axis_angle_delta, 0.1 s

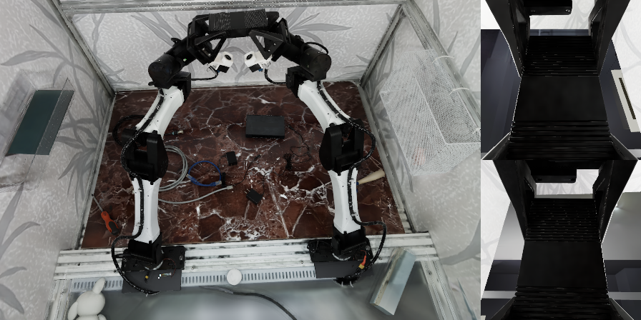R 462 -35 508, 2 83 56, -100 1 2, 67. L 462 42 508, 2 -82 57, 100 1 -1, 67. Camera -144 20 939, 47 -1 -88, -4 -100 -1

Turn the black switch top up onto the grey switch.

right position: 0.0 0.0 0.0; rotation: -0.17 -0.25 0.95 0.1; gripper: 3.2
left rotation: -0.18 0.80 0.57 0.1; gripper: 2.5
